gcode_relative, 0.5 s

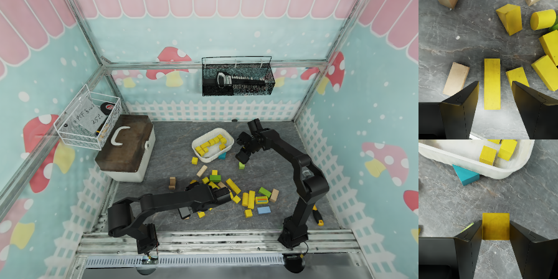R 410 -156 112, 34 24 -91, 75 -65 11, 25. L 147 92 82, 33 16 -93, 41 -91 0, 38. Camera -124 53 887, 62 -2 -78, -2 -100 1

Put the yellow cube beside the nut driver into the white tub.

T1 G91 G1 X78.1 Y57.0 Z-4.7 A-0.6 B-1.3 C-10.8 S15.1
T2 G91 G1 X-1.9 Y0.1 Z-4.0 A0.1 B-0.3 C0.1 S39.3
